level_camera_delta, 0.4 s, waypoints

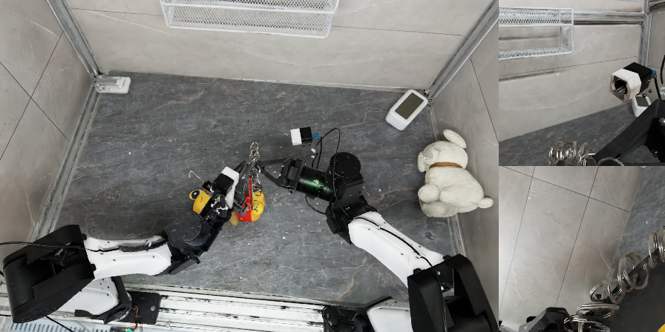R 37 677 345, -94 6 35, 16 94 28, 1. L -2 663 332, 52 -16 84, 85 7 -52, 14. Camera 924, 1 89 46, 100 -1 0

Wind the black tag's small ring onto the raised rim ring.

R500481500542504477499 L500504500500500501499
